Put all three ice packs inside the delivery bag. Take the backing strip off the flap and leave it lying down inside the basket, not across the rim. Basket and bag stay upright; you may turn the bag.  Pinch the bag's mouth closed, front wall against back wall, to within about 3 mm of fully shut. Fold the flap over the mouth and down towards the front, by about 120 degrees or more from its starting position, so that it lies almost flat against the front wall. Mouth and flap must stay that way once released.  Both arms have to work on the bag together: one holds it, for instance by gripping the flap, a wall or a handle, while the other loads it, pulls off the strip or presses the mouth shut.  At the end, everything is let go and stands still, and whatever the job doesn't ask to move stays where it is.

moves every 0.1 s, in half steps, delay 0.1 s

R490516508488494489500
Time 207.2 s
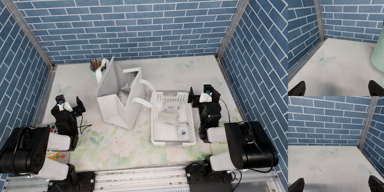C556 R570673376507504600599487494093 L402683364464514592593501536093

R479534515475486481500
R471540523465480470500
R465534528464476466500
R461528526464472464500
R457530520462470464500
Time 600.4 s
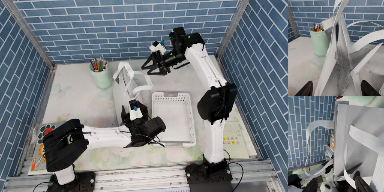C556 R499643378412547490544587522054 L484674352467512594594500533072

L498506500500500502505
hold
hold
hold
L500496500502500500510
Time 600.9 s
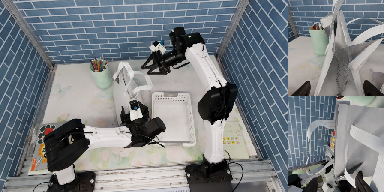C556 R500643378412547490544587522054 L484675351467512594594502533078

L498496500500500500510
L498496500500500500506
L498496500
L500496498
L498496500
L498496500
L498496500
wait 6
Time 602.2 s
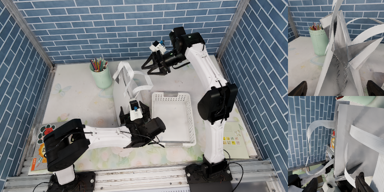C556 R500643378412547490544587522054 L484675351467512594594502533088

hold
hold
hold
L499504480494500498500
L498510462488498497500
L502502450482500497500
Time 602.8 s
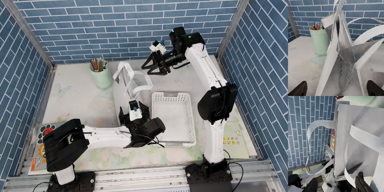C556 R500643378412547490544587522054 L483675350467513593594502533088

L507500446480502497500
L499496440472508505500
L495486434465512510500
L487450443470514499500
L482416455477514485500
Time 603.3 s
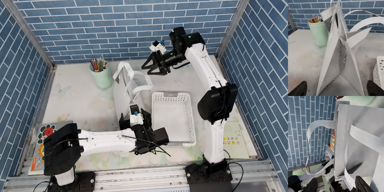C556 R500643378412547490544587522054 L486672339473526593596504527088

L481432473485508487500
L491464488490504496500
L502502496492504508500
L504516500494502510500
L506514500496502510500
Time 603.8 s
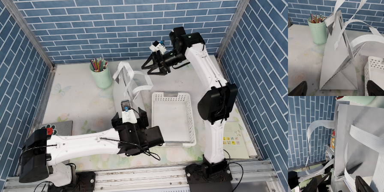C556 R500643378412547490544587522054 L483660335480535592597496523088

L506512500496502508500
L506512500498500508500
L504506502
hold
L502494502
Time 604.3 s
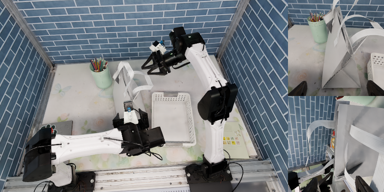C556 R500643378412547490544587522054 L483662335479536591598501522088

L502494500
hold
hold
hold
hold
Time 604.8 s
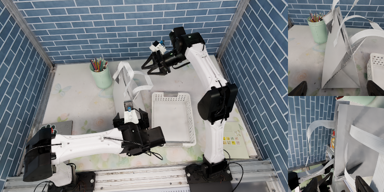C556 R500643378412547490544587522054 L484662335479536591598501522088

hold
hold
hold
hold
hold
hold
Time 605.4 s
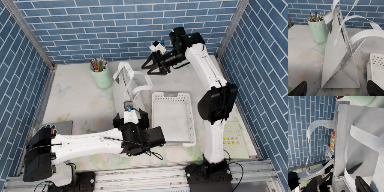C556 R500643378412547490544587522054 L484662335479536591597501522088

hold
hold
hold
hold
hold
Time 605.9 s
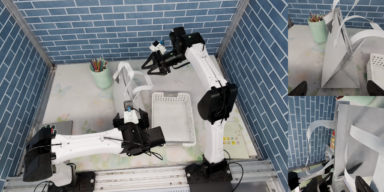C556 R500643378412547490544587522054 L484662335479536591597500522088

done
